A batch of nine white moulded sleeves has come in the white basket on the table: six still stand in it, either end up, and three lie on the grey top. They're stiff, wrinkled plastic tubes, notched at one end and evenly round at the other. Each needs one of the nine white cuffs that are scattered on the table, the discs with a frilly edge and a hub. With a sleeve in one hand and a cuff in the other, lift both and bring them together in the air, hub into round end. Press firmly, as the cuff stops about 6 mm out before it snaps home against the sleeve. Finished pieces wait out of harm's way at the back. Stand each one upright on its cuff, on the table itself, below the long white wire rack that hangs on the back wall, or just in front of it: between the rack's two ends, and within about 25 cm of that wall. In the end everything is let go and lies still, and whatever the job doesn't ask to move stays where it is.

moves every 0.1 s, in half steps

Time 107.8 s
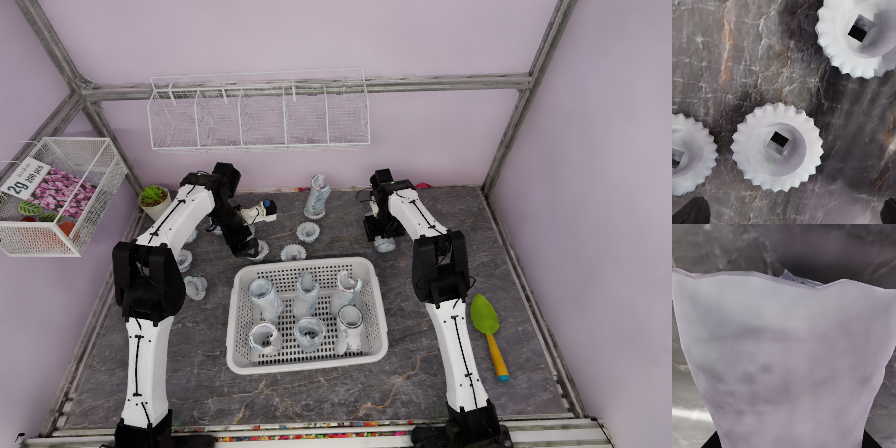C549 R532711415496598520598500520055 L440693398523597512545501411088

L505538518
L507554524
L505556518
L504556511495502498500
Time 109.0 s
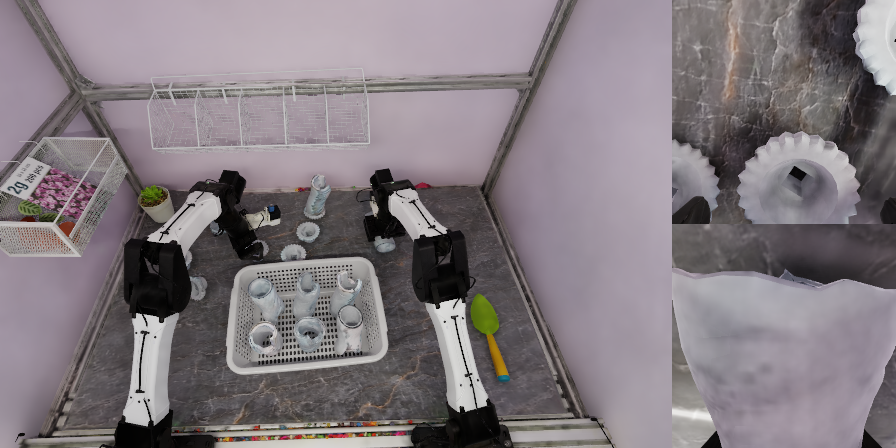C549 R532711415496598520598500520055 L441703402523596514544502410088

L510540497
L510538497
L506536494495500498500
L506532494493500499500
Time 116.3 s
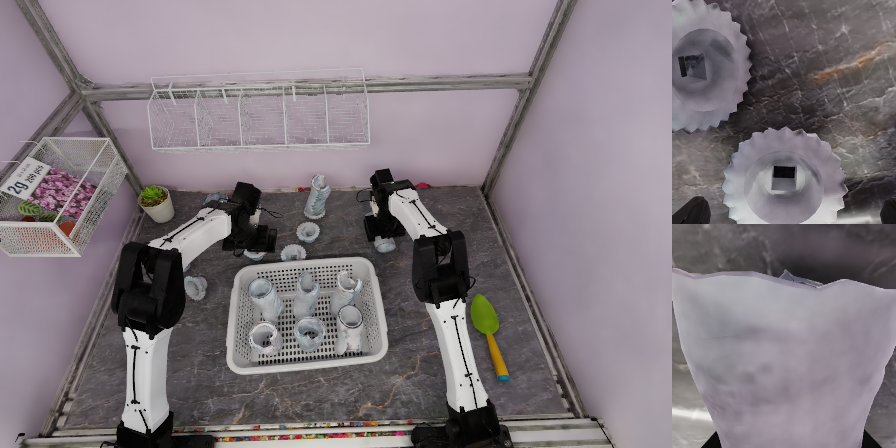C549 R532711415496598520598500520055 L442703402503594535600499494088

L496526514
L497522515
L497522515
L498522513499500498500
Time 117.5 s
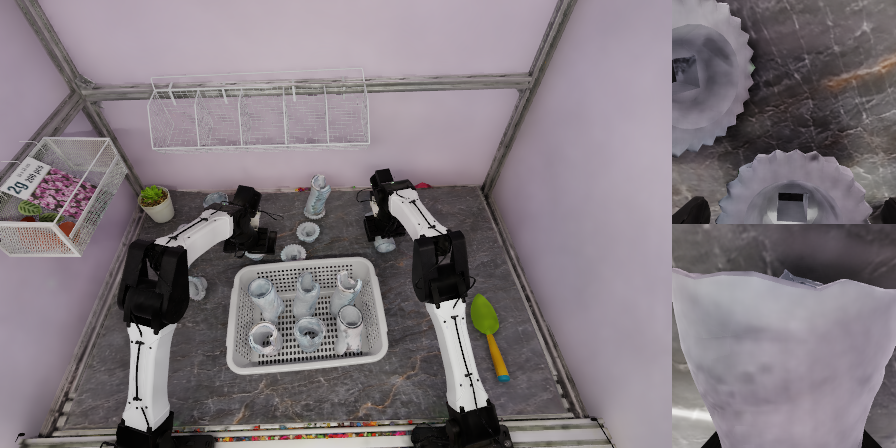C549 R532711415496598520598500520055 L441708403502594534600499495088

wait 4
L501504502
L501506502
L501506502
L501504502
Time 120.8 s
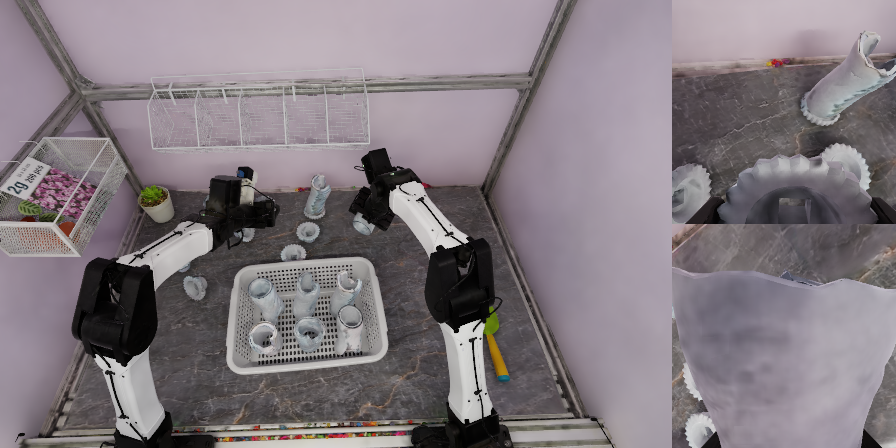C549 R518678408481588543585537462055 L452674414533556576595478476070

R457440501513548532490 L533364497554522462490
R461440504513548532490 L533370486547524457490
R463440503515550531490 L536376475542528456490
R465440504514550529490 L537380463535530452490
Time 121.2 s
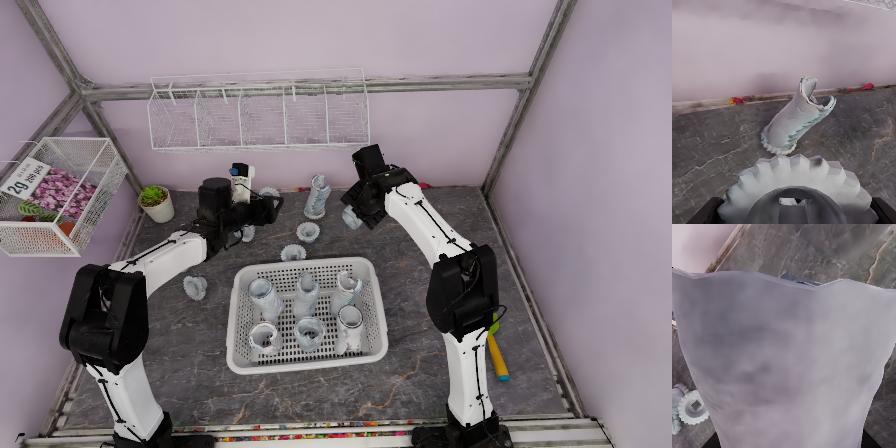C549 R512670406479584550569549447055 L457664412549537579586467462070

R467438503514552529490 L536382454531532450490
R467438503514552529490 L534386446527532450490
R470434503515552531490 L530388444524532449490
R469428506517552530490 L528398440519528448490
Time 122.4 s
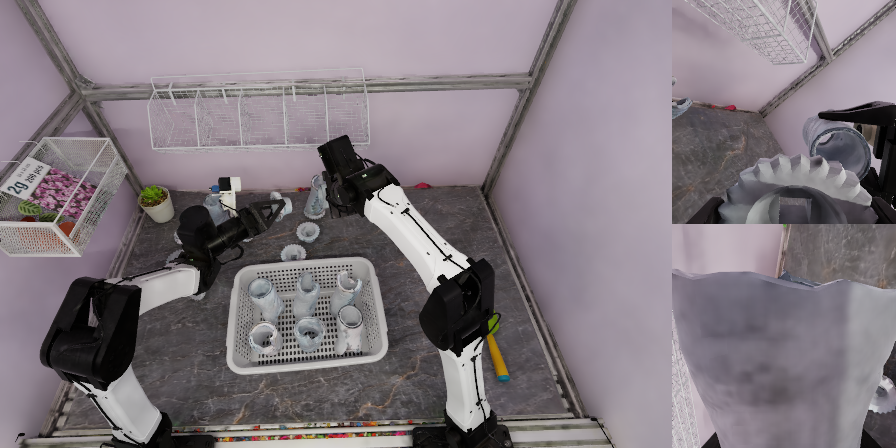C549 R499650403483572567520569431055 L467650393578496562536422448070

R496486509509504500490 L517440444504514466490
R496486509509504500490 L519450457500514468490
R496488509508504498490 L517456470498512469490
R493488508507502501490 L515464478498510471490
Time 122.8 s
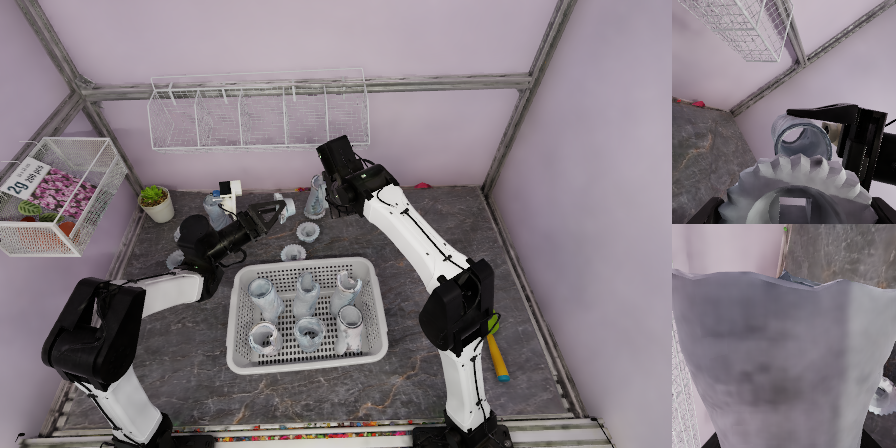C549 R499650402485572568520570431055 L469646389580486558522417449070

R494488510507502501490 L514484485495508480490
R496494509 L511500491496506489490
R497498506 L509506495496504493490
R498502504 L509504495500504496490
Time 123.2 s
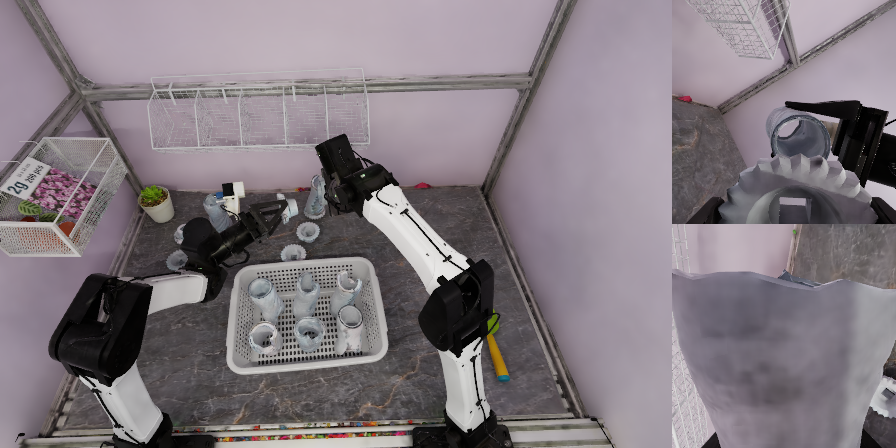C549 R499648403485570570519572433055 L471647389581484557517414452070

R497504502 L508498493
R498506501 L505492493
R500506500 L505486493
R500506500 L504484491504502495490
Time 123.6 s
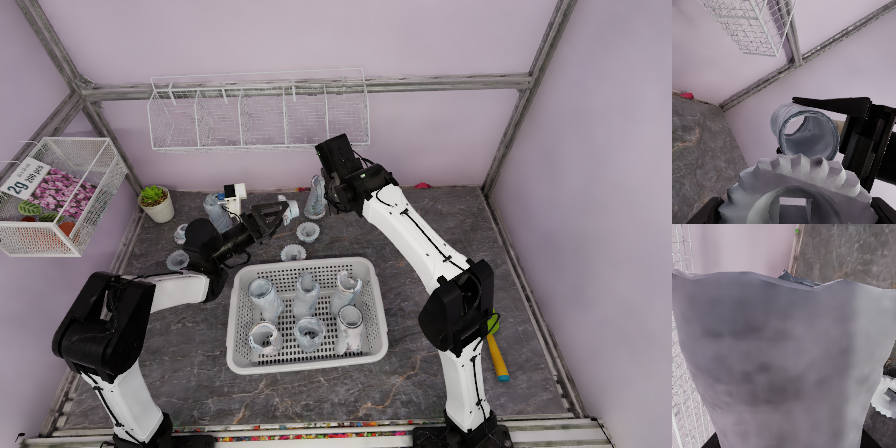C549 R499648404485569571519572433055 L471648389581485557516413453070

R500508500 L504484491
R500508500 L504484491
R500506500 L503486494
R500506500 L502490495
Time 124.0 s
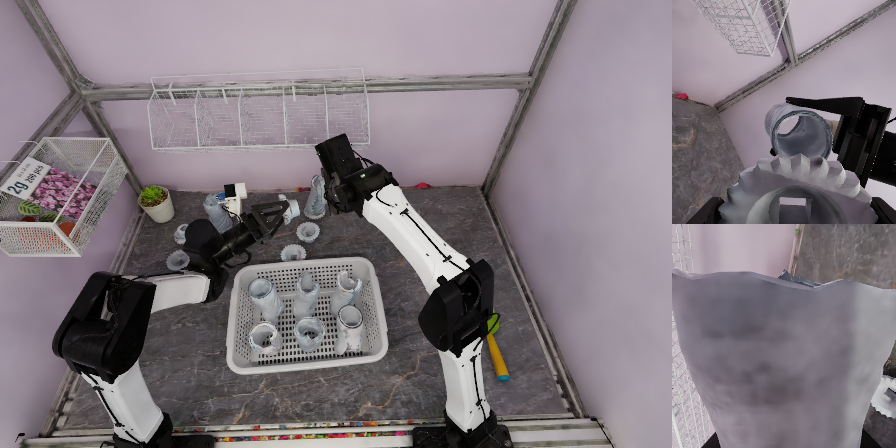C549 R499648404485569571519572433055 L472647389581483556515413452070

R500506500 L500494496
R500506500 L501496497
R500506500
R500506500
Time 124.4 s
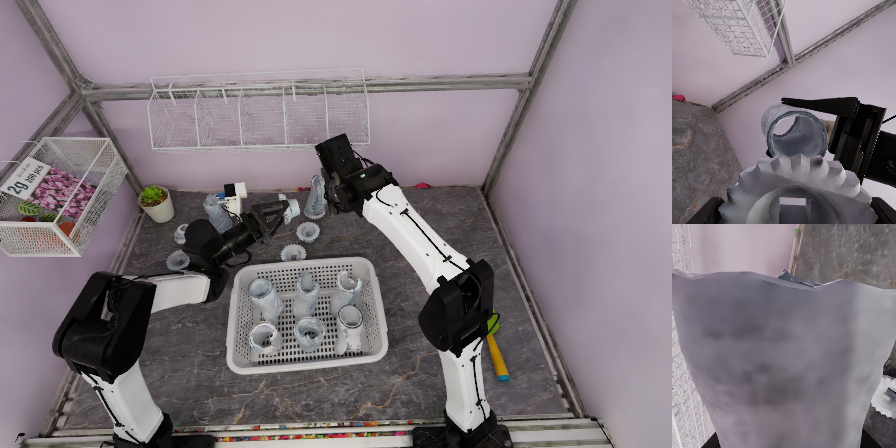C549 R499648404485569571519572433055 L472646389581482556514414451070

R500506500
R500506500
R499506498 L508508507494502506490
R499506498 L518516515488506511490
R500506500 L531506526487508514490
R500506500 L537490532493508516490
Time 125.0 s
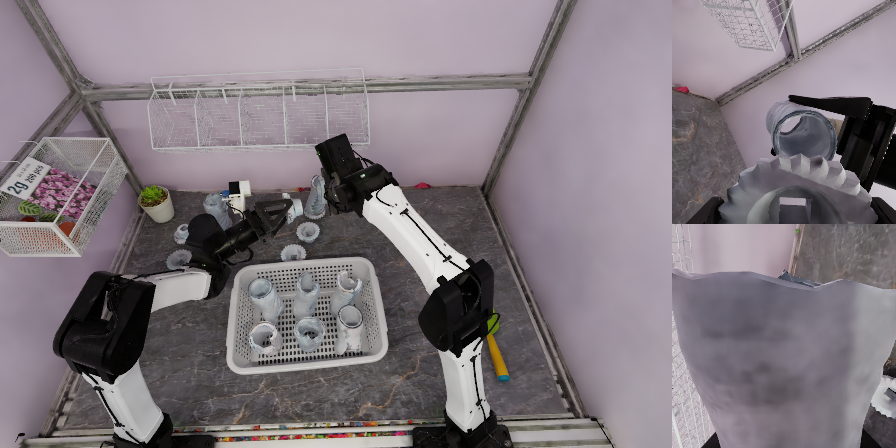C549 R499648404485569571519572433055 L474646390583486554516412454070

R500506500 L537488532496508514490
R499506498 L530502529494506513490
R499504498 L529508527496504509490
R500504500 L531504526499502507490
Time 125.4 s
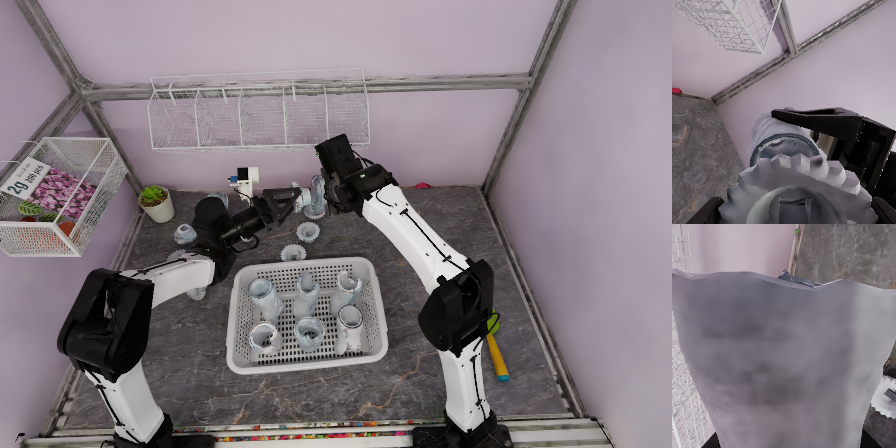C549 R499648404485569571519572433055 L479642393585488552517413453070

R500504500 L527502519
L522500515502502503490
L511504512
L505508513
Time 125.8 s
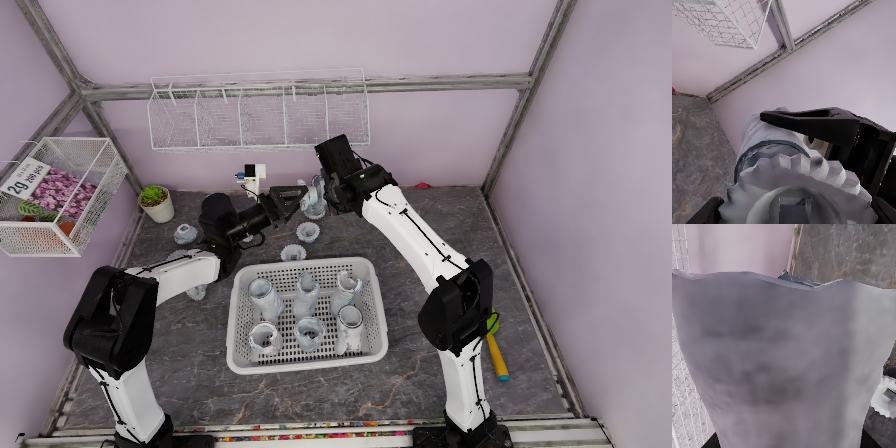C549 R499648404485569570519572433055 L482641394586488550516414452070

L502510512
L502508512
L502508512
L502508512
L501508511
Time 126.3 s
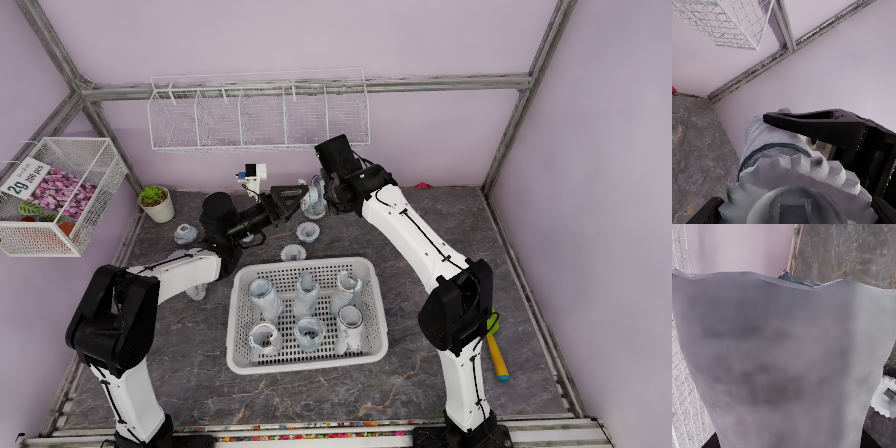C549 R499648404485569570519572433055 L483641395586489550517414452070

L499506507
L500502504
hold
hold
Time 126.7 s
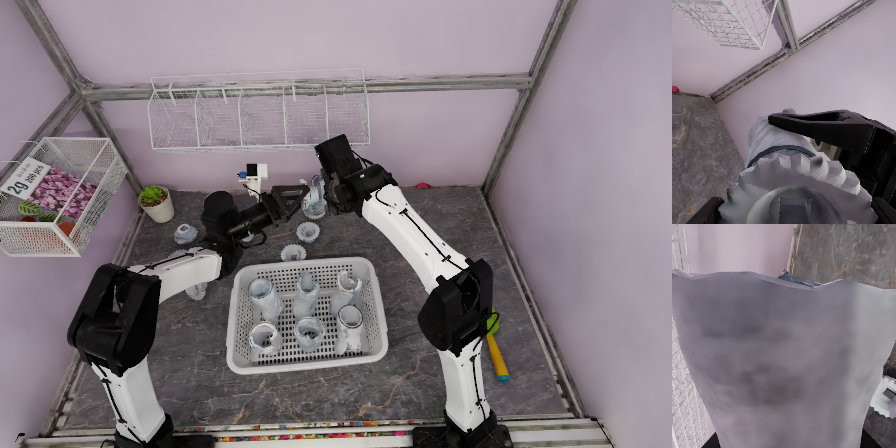C549 R499648404485570570519572433055 L483642395586490550517414452070

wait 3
L498504501
L499508503
L499508503
L498504501
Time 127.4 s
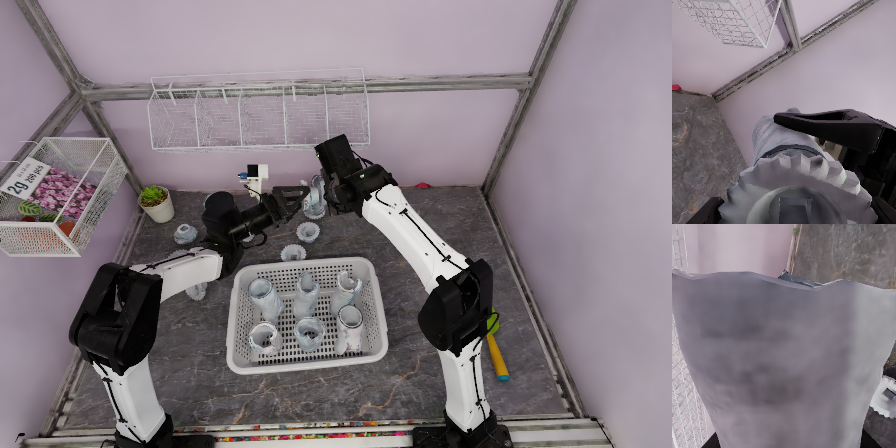C549 R499648404485570570519572433055 L483643396586490550518414453070

hold
L497494499
L499494498
L499494498
L499494498
L497496499
L499494498
L499496498
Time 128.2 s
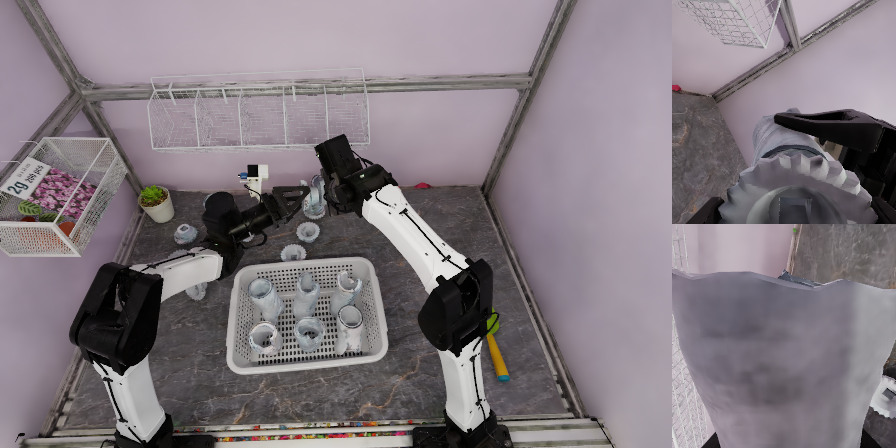C549 R499648404485570570519572433055 L483643396586490550518414453070

hold
hold
hold
hold
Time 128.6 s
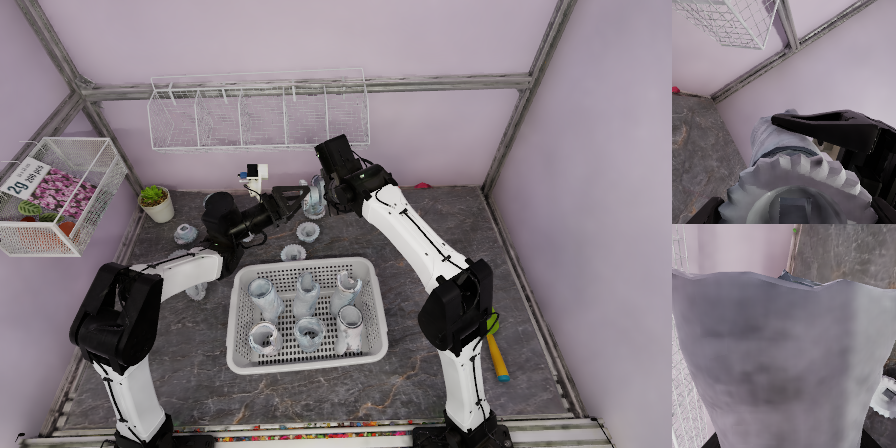C549 R499648404485570570519572433055 L483643396586489550517414452070

hold
L502504499498504504490
L503506501496508509490
L506502503497506506490
L507498508498502505490
L509500508
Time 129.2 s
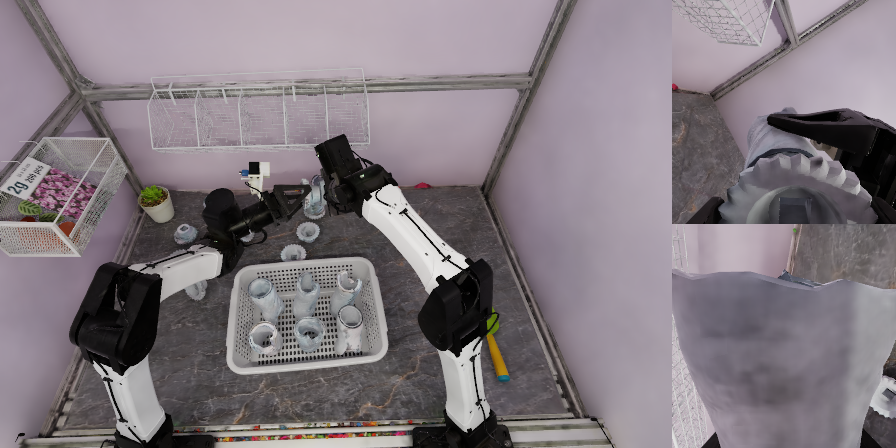C549 R499648404485570570519572433055 L484642396587491548518414451070

L512506509
L517508509
L521512509
L528514509496500500490
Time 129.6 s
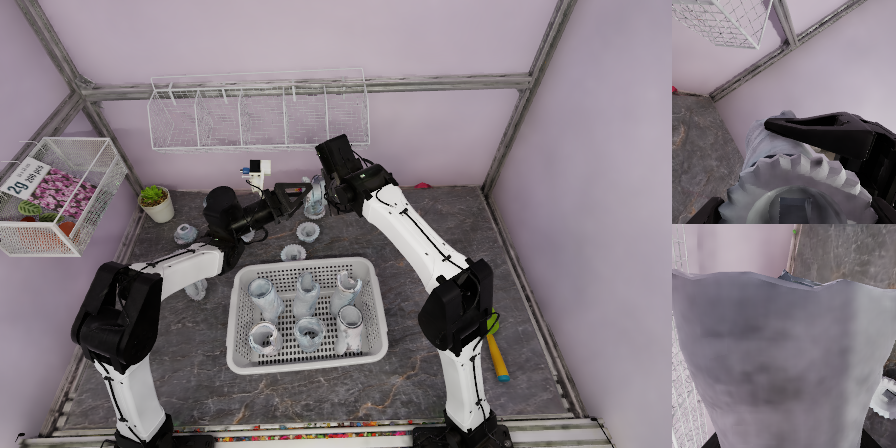C549 R499648404486570570519572433055 L484641396587490548518415451070

L534514508
R494498497 L540516505496504500490
R488498495 L540516502495506498490
R483498494499494503490 L541516500495508498490
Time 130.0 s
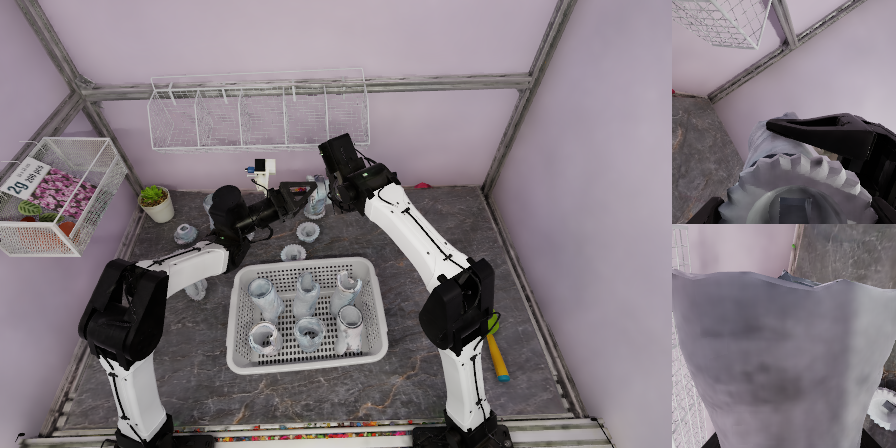C549 R502648405489570571518572433055 L487642398587490548517415451070

R479498491498494505490 L536518498495506498490
R480498493499494503490 L535512494495506498490
R489496497 L529504498497506499490
R490496499 L533506497496506498490
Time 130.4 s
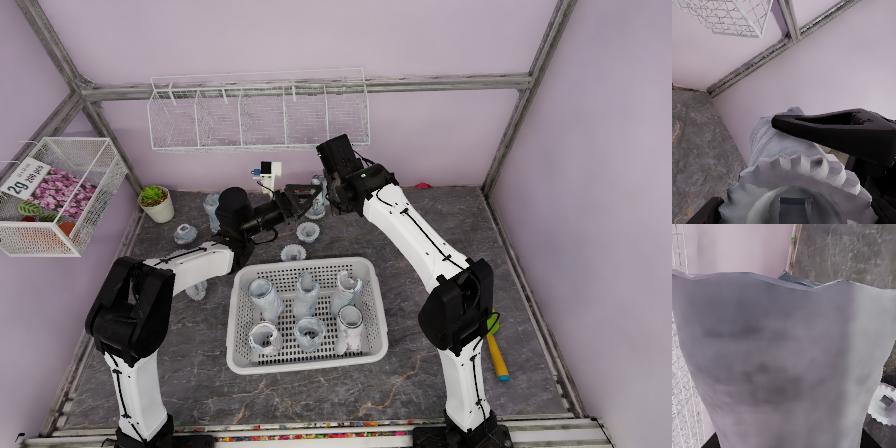C549 R501649404488570570519571432055 L490644398588491546517414451070

R490496499 L536508498496506498490
R489496497 L533508497496506498490
R487496498500496504490 L530508497496504498490
R486498496500496504490 L529508495496504500490
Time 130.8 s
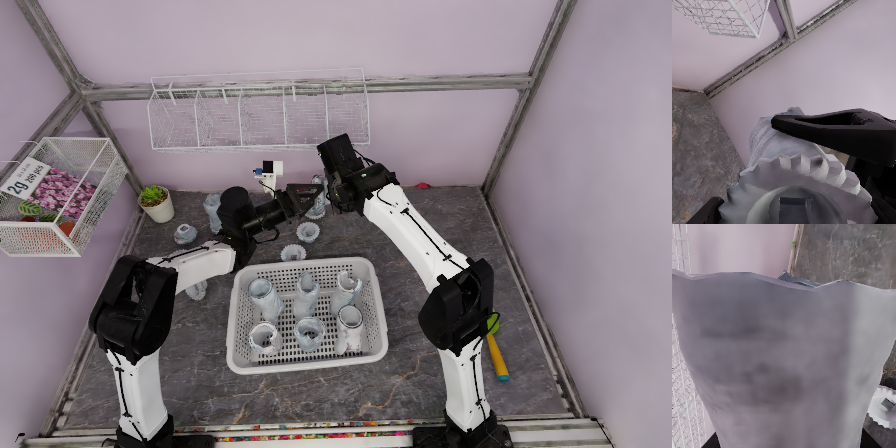C549 R501648404489570571519571433055 L490644398588490546516415450070

R486498496498496505490 L529508495496504500490
R486498496498496505490 L529508495496504500490
R486498496498496505490 L529508495496504500490
R485502494498496504490 L527510494494504501490
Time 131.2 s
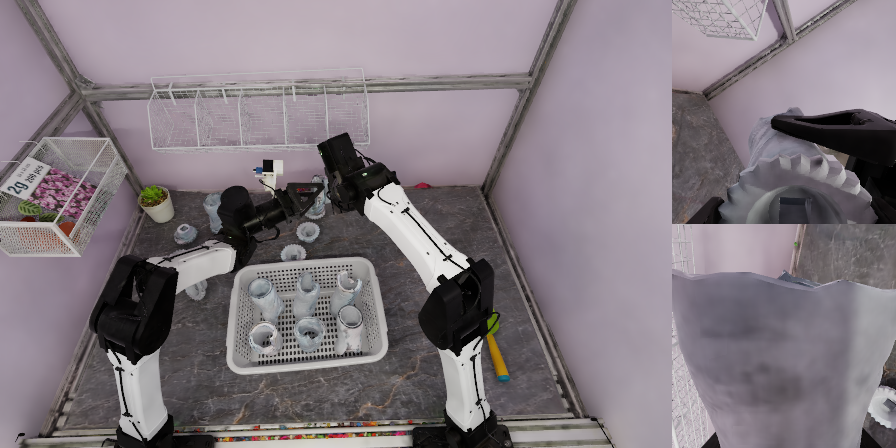C549 R501648405489569571519572433055 L491643398588489546515415450070

R485504494498496504490 L526514492494504501490
R485504494498496504490 L526514492494504501490
R485504494498496504490 L526514492494504501490
R485504494498496504490 L526514492494504501490
R485504494498496504490 L526514492494504501490
R487504494498496504490 L526514492494504501490
R487504494498496504490 L526514492494504501490
R485504494498496504490 L525518491491506508490
R485504494498496504490 L524522489488508516490
R485504494498496504490 L524512489491512512490
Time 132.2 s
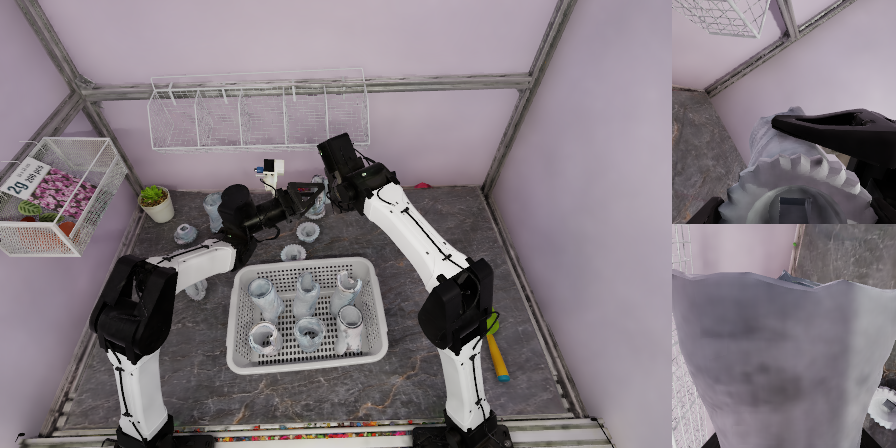C549 R501648405489570571519572433055 L491644399589492545517414451070

R486502492498496504490 L521498488496514505490
R489498493 L513494490500510496490
R487500494 L510494494502506492490
R489502493 L510502494500500491490
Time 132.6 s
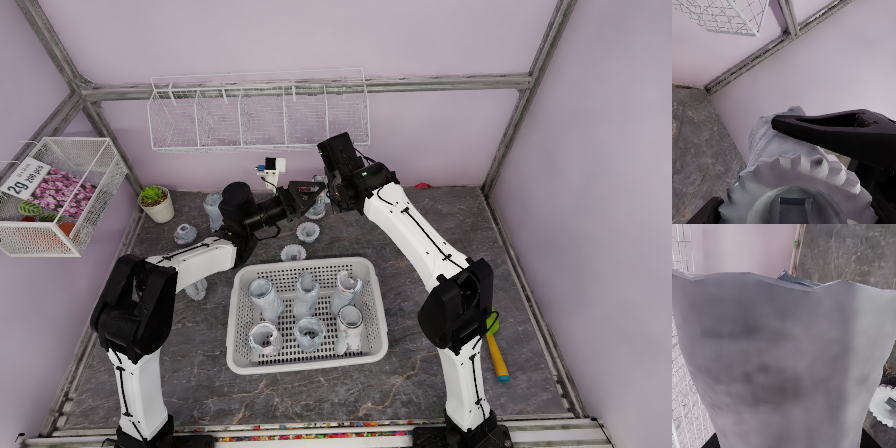C549 R501648405488569571518572433055 L491643399589491544516414451070

R489504493 L510510497499494494490
R488506491 L512520493496494500490
R489506493 L513526490494494506490
R489506493 L513526490492494507490
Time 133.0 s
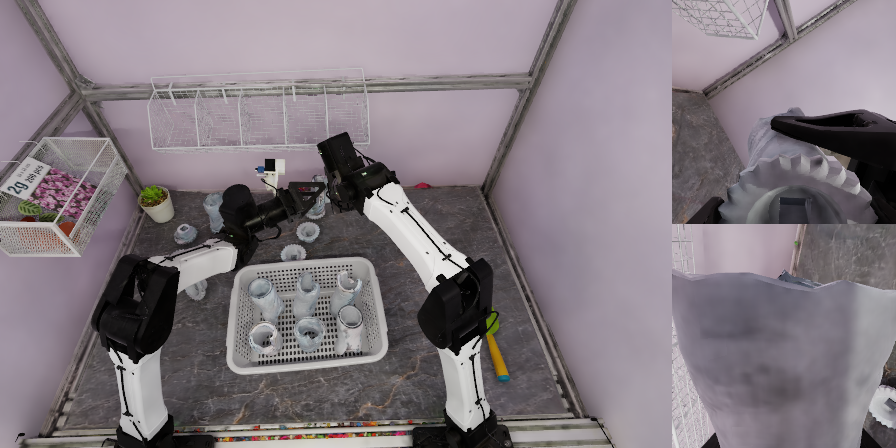C549 R501648405489569571519572433055 L491643399589490545516415450070

R489504493 L514520488492498509490
R489500493 L514510485491502512490
R489498493 L518508487493504508490
R489498493 L522506490495508503490
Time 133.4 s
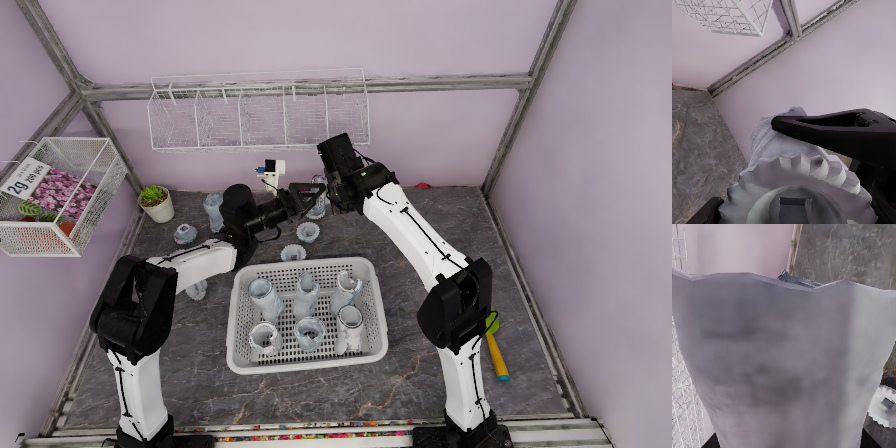C549 R501649405489570570519571432055 L491644399588492546518415451070

R490496494 L523506492496506500490
R490496494 L523506492496506500490
R490496494 L521506493496506500490
R490496494 L521504493496506500490
R490496494 L521504493496506500490
R490496494 L521506493496506500490
R490496494 L521506493497506502490
R490496494 L521506493497506502490
R490496494 L521506493497506502490
R489498493 L521506493497506502490
R489498493 L521506493497506502490
R489498493 L521506493497506502490
R489498493 L521506493497506502490
R490498494 L501500493498500504505
R489498493 L480496493498494505500
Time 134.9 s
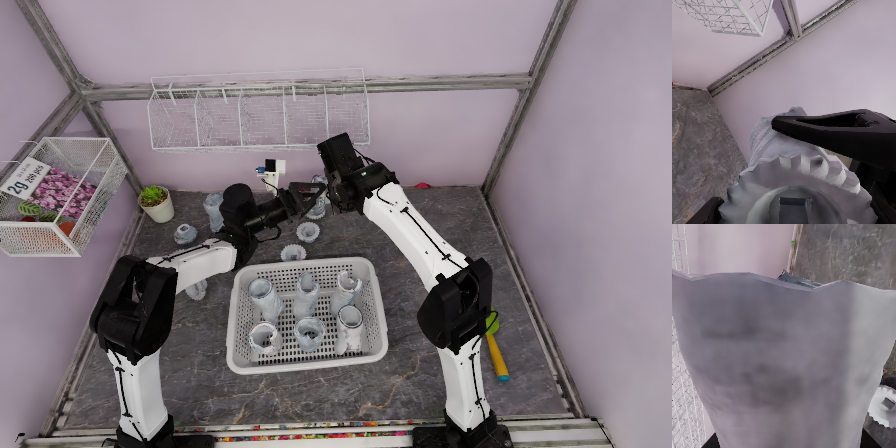C549 R501649405488570570519571432055 L491644399589492546518414452070

R489498493 L482494492498496505520
R490498494 L485494490498498505519
R502496499 L482494489499500503513
R544496521506514494490 L480486481
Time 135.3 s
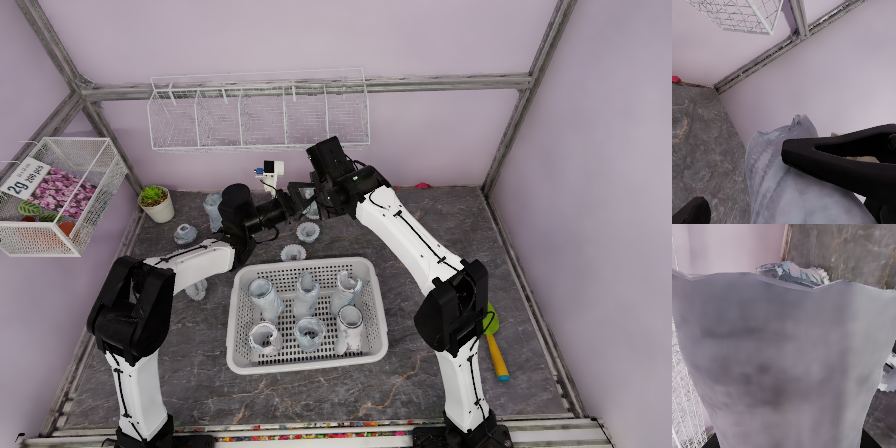C549 R492649401477571567521571432055 L490645399588495547520414454088

R554498527506516490490 L464480477504502502500
R545496523507512492490 L445478472
R542488525512502489490 L438476468506504506500
R532488521514492488490 L434482473507504508500
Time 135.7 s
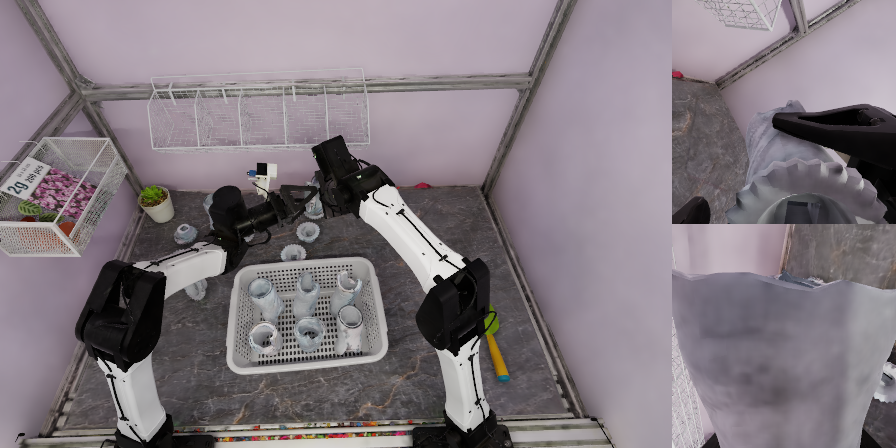C549 R495650403479571567522570433055 L485645396589496546520414453088

R533490514516474484490 L455494477508506514500
R536484507521462484490 L476508477506510519500
R547480506522454483490 L491514475506512522500
R550476506524448482490 L495510475507514524500
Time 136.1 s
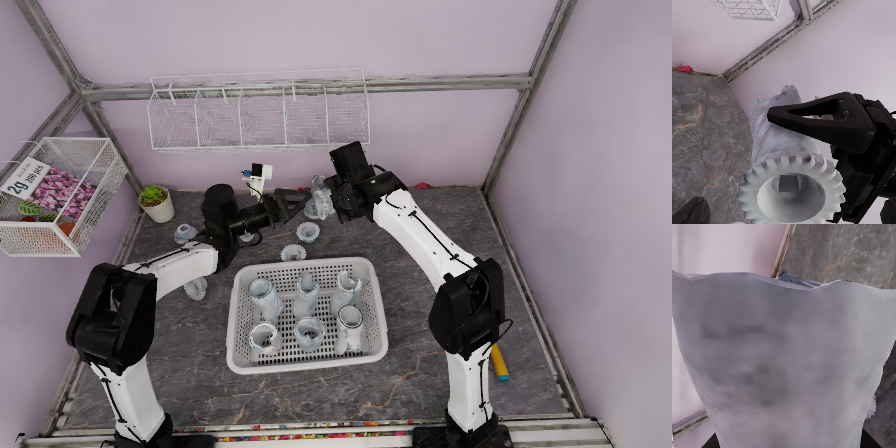C549 R501654403473571565539570440055 L483648394591502542525416451088

R544476509529448481490 L494498478508514523500
R540480510529448481490 L495486480513514523500
R530480508536452482490 L497484479513514523500
R522474510541454484490 L496486477513514523500
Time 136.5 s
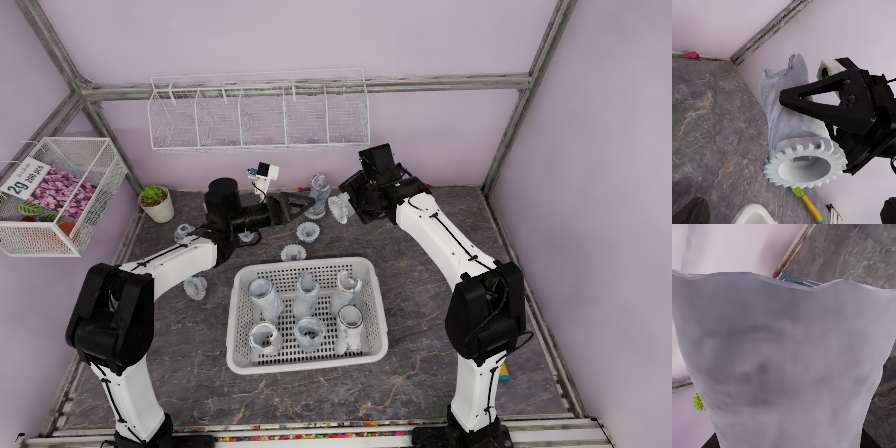C549 R509656404464568564557570457055 L484649393592510537530421446088

R515472506546456483490 L497488474512514521500
R509466504549456486490 L497490474512514521500
R510466501550458488490 L499490473510516522500
R509466500550458488490 L499488473510516522500
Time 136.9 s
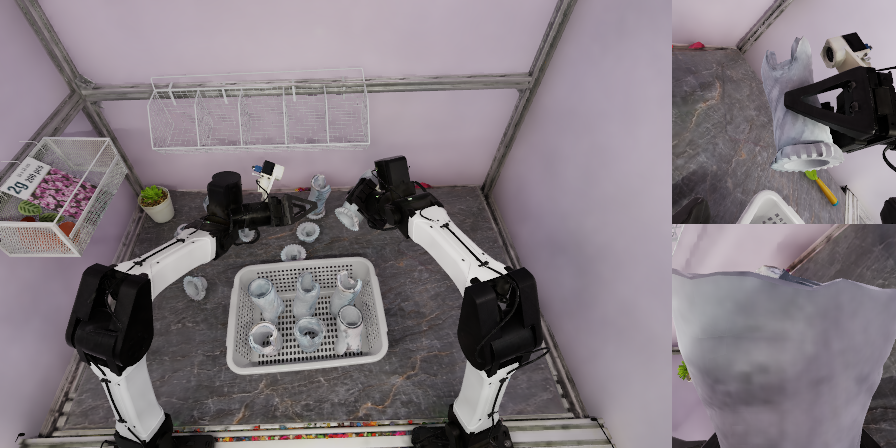C549 R511658403455561565568571481055 L485650392593518532535427441088

R512466500552460487490 L502490471510516522500
R510466501551460485490 L503498469507518521500
R506468499553462484490 L503504469506518522500
R501466497554464486490 L502506471506518522500
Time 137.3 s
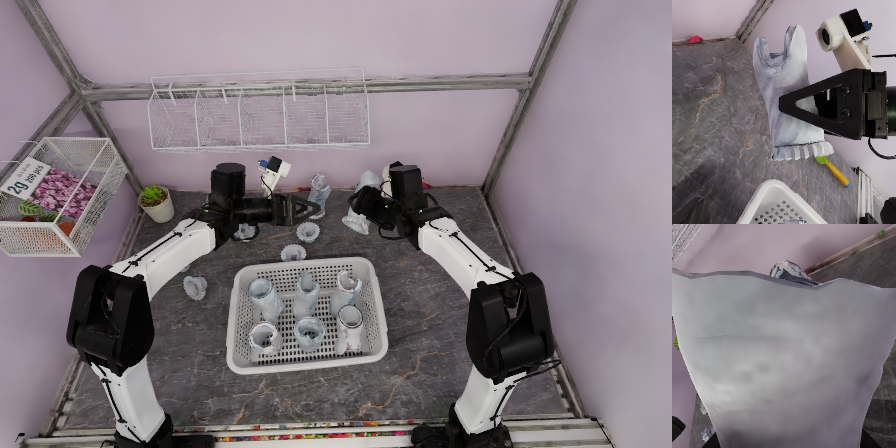C549 R513660402446553566574567507055 L486648390593526528538435434088

R495468491556464485490 L503512473506516522500
R491468489556466485490 L504520475502516524500
R489466488556466485490 L503530477499516523500
R489466488556466485490 L501534481499514523500
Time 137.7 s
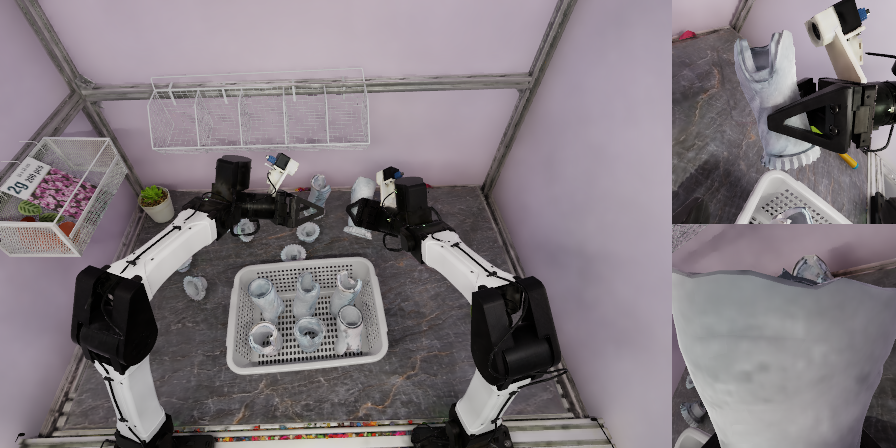C549 R511662399438545565575557532055 L488647388592533522538442428088

R488466486557468484490 L498536480499514526500
R487468485557470484490 L498534480499512526500
R474470478557472484490 L500528479500512525500
R462470473556474485490 L499530478499512526500
